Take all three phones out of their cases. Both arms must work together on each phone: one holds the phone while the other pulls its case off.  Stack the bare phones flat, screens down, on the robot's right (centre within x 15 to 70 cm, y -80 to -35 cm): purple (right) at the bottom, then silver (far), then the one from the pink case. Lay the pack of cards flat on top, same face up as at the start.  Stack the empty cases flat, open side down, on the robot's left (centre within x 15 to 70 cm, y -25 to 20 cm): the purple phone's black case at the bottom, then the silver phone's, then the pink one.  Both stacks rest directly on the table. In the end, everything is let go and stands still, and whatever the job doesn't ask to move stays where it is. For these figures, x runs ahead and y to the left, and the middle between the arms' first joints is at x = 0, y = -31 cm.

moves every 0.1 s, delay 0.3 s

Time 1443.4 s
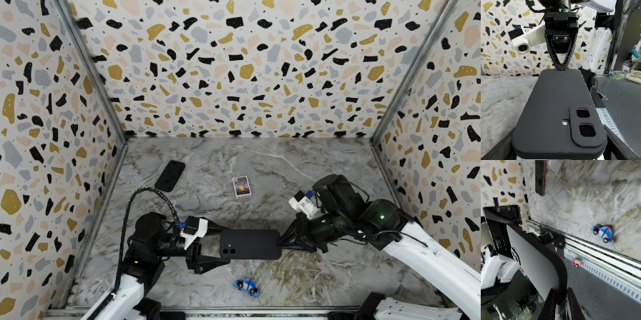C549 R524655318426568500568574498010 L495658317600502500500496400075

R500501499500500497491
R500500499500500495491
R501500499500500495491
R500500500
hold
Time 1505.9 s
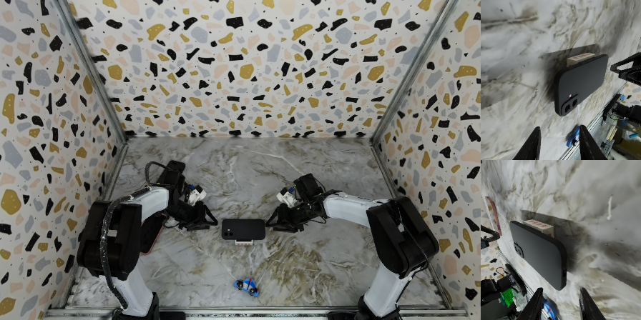C549 R527707356429571500571571499036 L479704354570571499571430501035

L507511504
L505511504
L502510504
L499509504
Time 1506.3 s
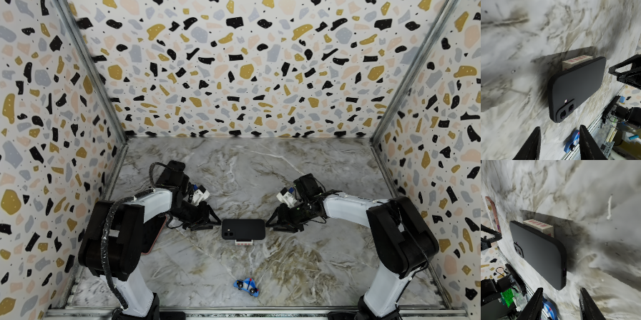C549 R527707356429571500571571499036 L482704355571571500571429500035

L498509503
L498509503
L498509503
L498508502
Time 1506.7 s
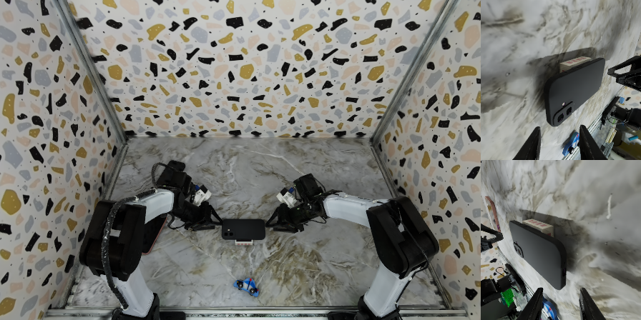C549 R527707356429571500571571499036 L483705355571570501570429501035

L498505502
L498503502
L499502501
L499502501
